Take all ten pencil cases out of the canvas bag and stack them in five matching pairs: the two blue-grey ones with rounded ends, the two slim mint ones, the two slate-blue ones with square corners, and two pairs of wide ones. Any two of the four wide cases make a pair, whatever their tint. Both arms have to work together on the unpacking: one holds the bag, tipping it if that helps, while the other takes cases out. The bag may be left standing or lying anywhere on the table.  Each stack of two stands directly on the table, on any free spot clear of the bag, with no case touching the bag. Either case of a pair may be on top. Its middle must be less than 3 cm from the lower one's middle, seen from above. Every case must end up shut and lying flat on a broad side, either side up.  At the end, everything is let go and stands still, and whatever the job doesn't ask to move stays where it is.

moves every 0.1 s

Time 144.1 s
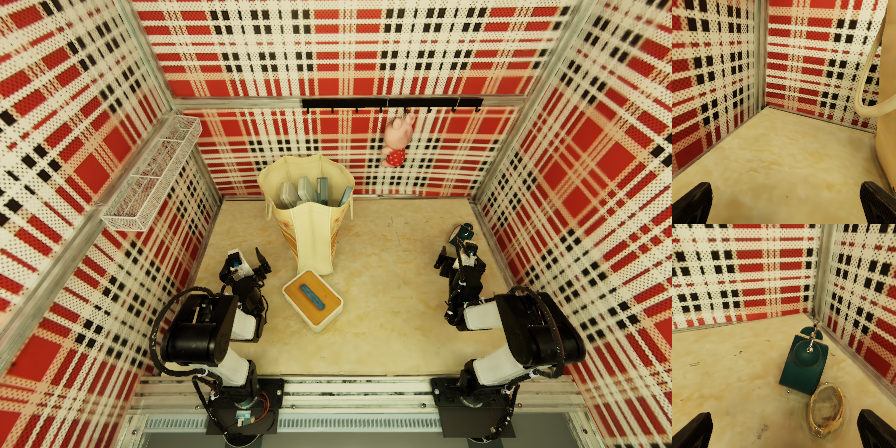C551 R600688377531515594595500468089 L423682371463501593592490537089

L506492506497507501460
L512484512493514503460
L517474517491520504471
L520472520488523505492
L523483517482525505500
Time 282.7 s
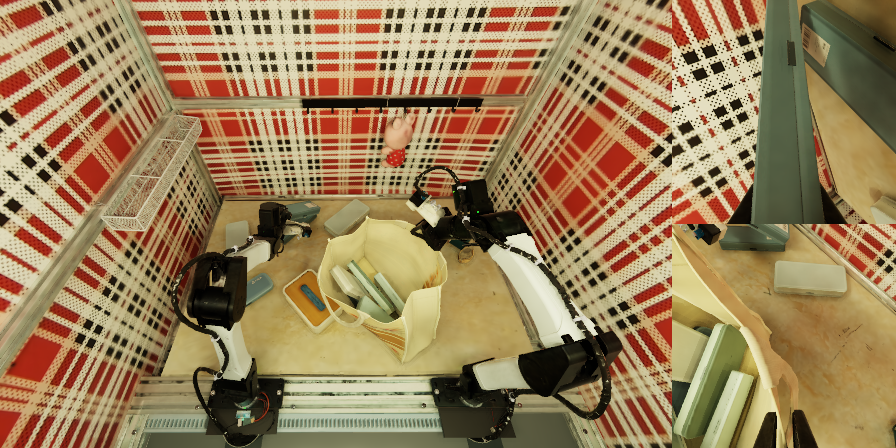C551 R552649368452572550567493574009 L450685417505543590468586460026

L494499506502497501490
L496498504
L498495503
L499495502
L500496502
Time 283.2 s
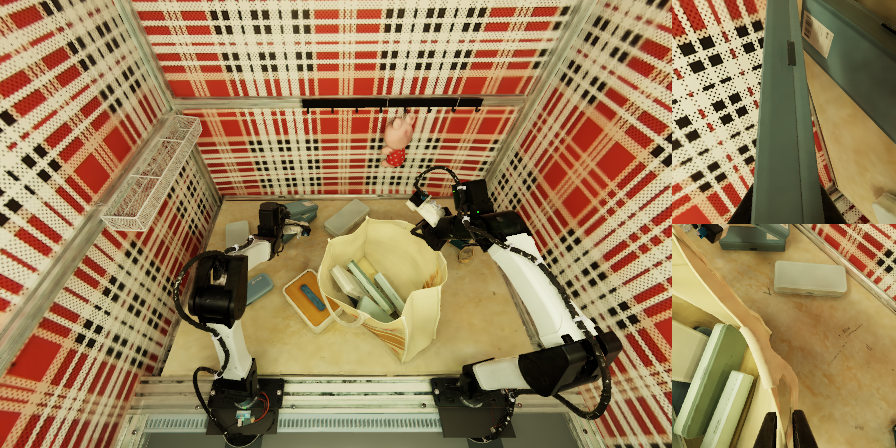C551 R552649368452572550567493574009 L449685418503542591468586461026

hold
hold
hold
L500502499
L500502499
L500502499
L500502499
L500502499
hold
hold
L501502499
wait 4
L496506500499501500490
L491511502498502501490
L491515502
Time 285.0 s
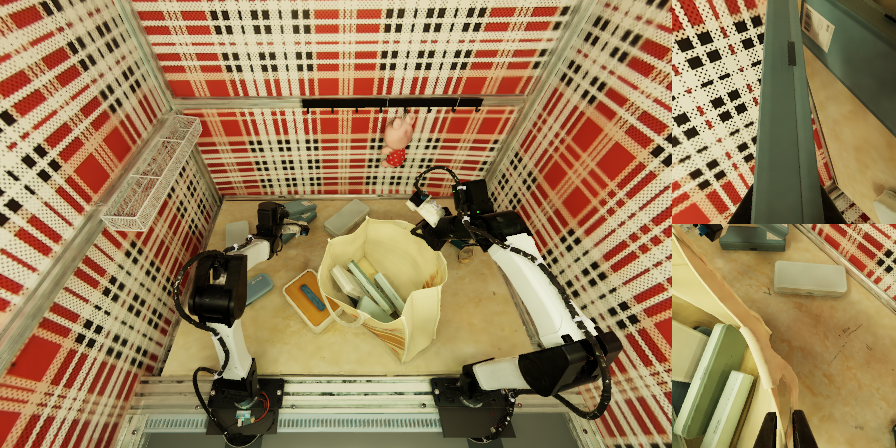C551 R552649368452572550567493574009 L447685419502542591468586461026

L496515501
L503508501500503500539
L506505499500503499539
L503520496500503499532
L501534494
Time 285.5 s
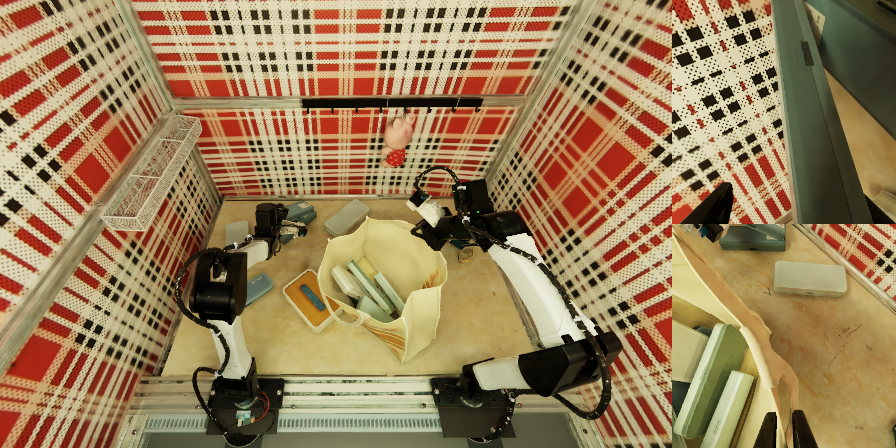C551 R552649368452572550567493574009 L445689420501542591468586461064

L499545491
L497546491
L493526486
L489508482503502500500
L485484478503502500500
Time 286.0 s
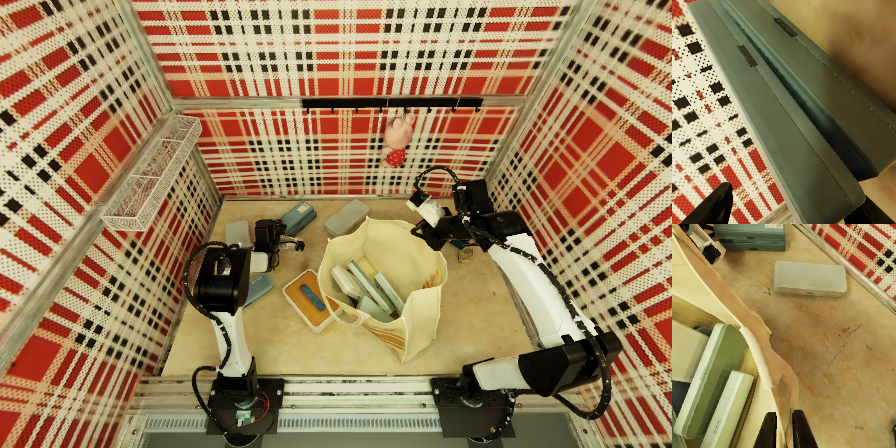C551 R552649368452572550567493574009 L440705414501547588468584456064

L485462477504503500500
L495442479504500496500
L505441478501498491500
L518461473495494485500
L523478470490491480500
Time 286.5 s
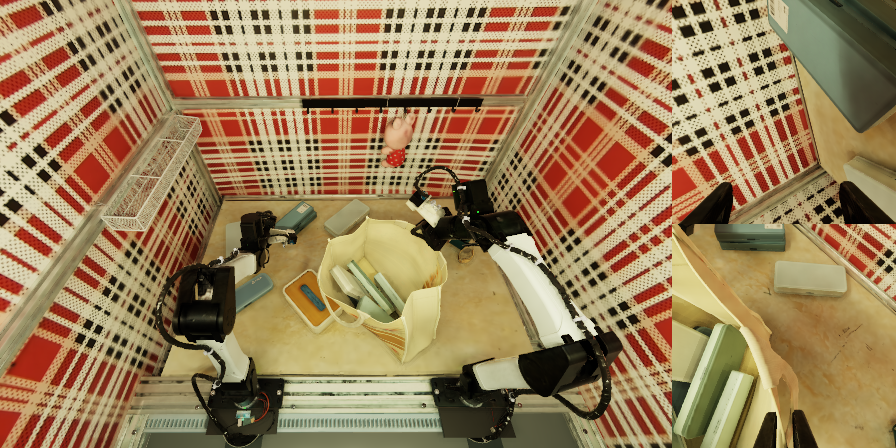C551 R552649368452572550567493574009 L437685408500540592474588461064

L527484469488488477500
L525481469488485476500
L521475470489483476500
L519472469490482476500
L518474467490482476500
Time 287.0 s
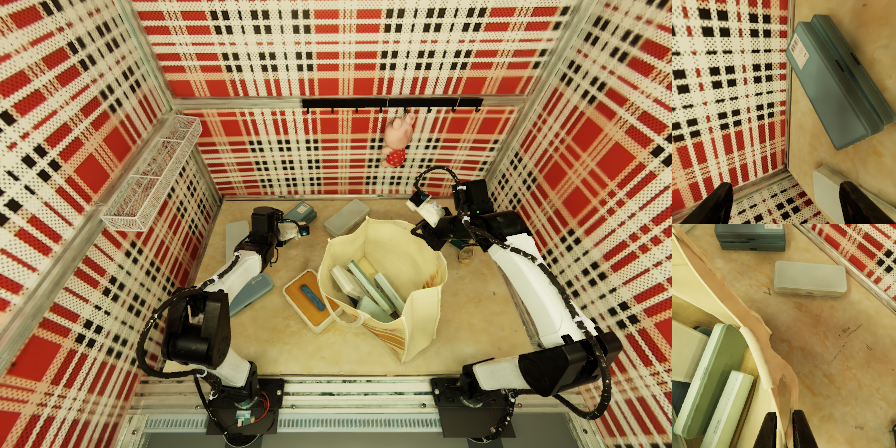C551 R552649368452572550567493574009 L449674398501550587506586450064

L518477465489481476500
L518478463489481476500
L518477463490481476500
L517476461490480477479
L516476461490480477479
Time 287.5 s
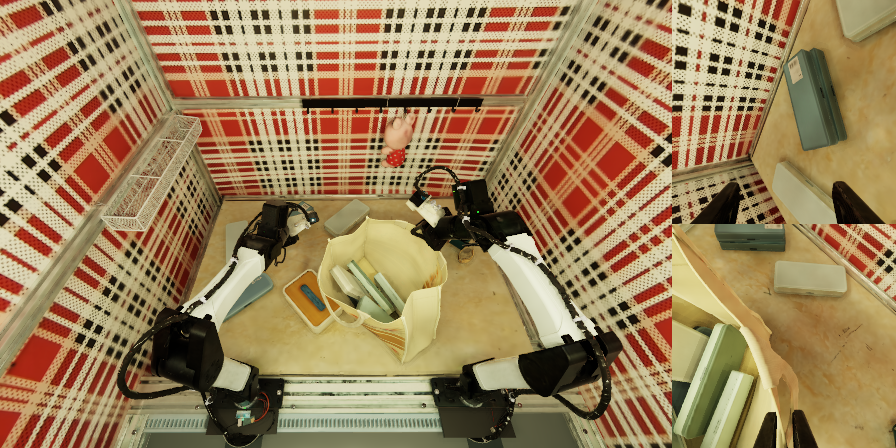C551 R552649368452572550567493574009 L459663388500558581539575447050

L516476460490480477488
L515477459490480477500
L514477458491480477500
L514477457491480478500
L513477457491480478500
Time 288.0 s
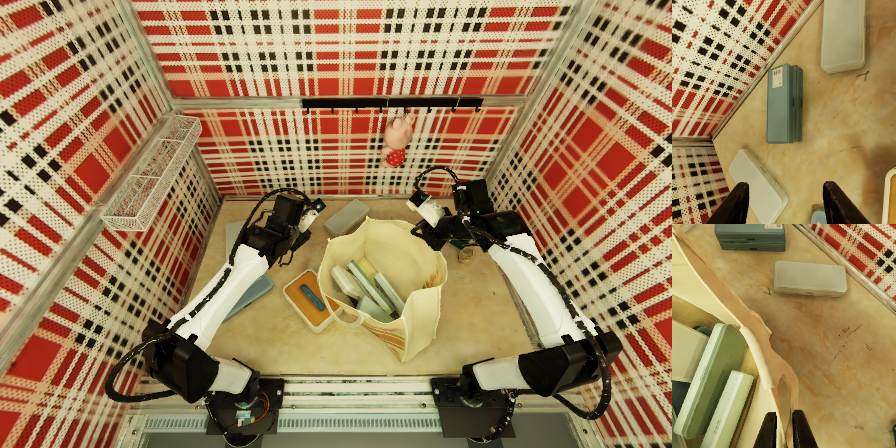C551 R552649368452572550567493574009 L469652376502565576568555451044

L513476457491480478500
L512477457491479478500
L512479457491479479500
L512482458490479479500
L512486459489479480500
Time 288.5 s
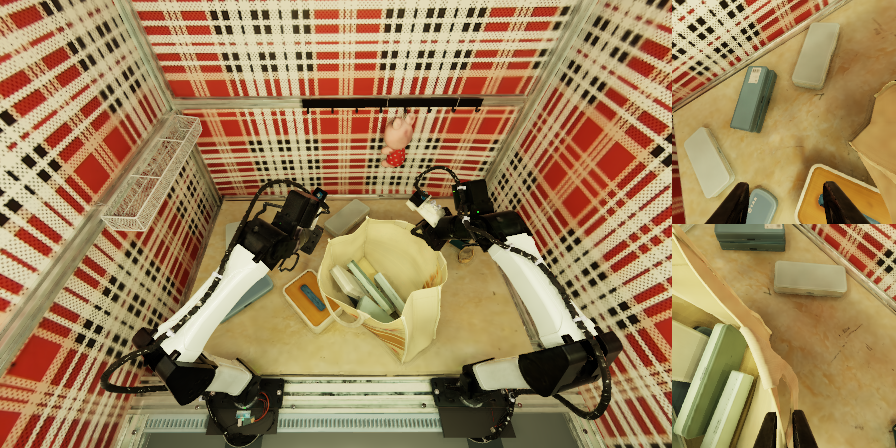C551 R552649368452572550567493574009 L479639363508569572589528463044

L514491461489478481500
L516494462488478482500
L517498463488478483500
L516498465488477483500
L517503467488476484500
